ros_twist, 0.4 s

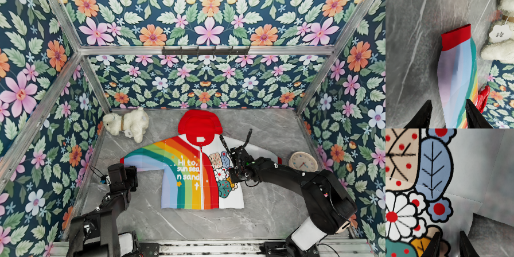R 307 -129 26, 34 9 -94, 26 -97 1, 25. L 318 346 44, 76 0 -65, 65 0 76, 43. Camera -94 77 902, 61 -1 -79, -1 -100 0

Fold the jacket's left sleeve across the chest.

right_twist: {linear: {x: 0.000, y: 0.000, z: 0.000}, angular: {x: 0.00, y: 0.00, z: 0.00}}
right_gripper: {position: 0.000}
left_twist: {linear: {x: 0.001, y: 0.000, z: -0.013}, angular: {x: 0.00, y: 0.00, z: 0.00}}
left_gripper: {position: 0.041}
